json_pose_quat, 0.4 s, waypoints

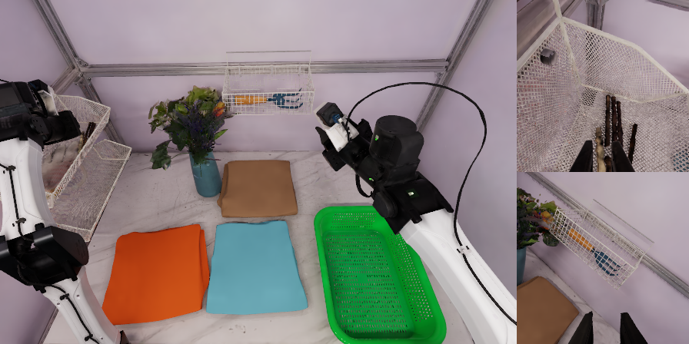R 417 -147 422, 90 43 -12, 43 -76 49, 21. L 520 517 348, 81 17 -56, 28 -95 11, 16. Camera -51 -23 807, 66 4 -75, 2 -100 -3
{"right": {"position": [0.417, -0.147, 0.422], "rotation": [0.025, 0.663, 0.348, 0.662], "gripper": 0.021}, "left": {"position": [0.520, 0.517, 0.348], "rotation": [0.017, -0.871, -0.153, -0.467], "gripper": 0.016}}

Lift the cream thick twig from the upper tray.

{"right": {"rotation": [0.028, 0.661, 0.347, 0.665]}, "left": {"position": [0.528, 0.517, 0.332], "rotation": [0.004, -0.877, -0.156, -0.453], "gripper": 0.015}}
